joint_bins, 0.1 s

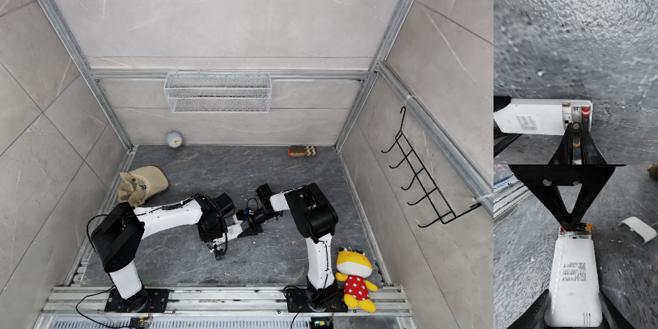R joints 24 119 58 -22 -60 -82, 254 -33 15, -29 81 -50, 94 35 1, 53. L joints -49 103 67 -51 1 112, 213 55 42, 1 -5 -100, -33 94 -5, 9. Camera -127 -60 893, 64 -1 -77, 0 -100 1

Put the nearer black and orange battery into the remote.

128 128 128 129 128 128 109 129 129 129 127 129 129 7
